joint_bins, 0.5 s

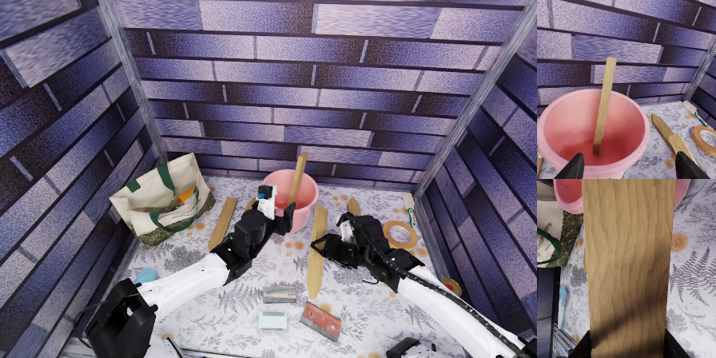R joints 27 65 50 -27 -18 48, 277 -110 192, 50 58 -64, -3 -73 -69, 48. L joints -44 84 56 22 -14 -13, 371 5 287, 86 -49 -10, -47 -86 20, 70. Camera -115 51 885, 70 -1 -71, -1 -100 1

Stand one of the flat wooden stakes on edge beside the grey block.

165 132 115 175 149 157 80 95 74 96 102 88 105 190
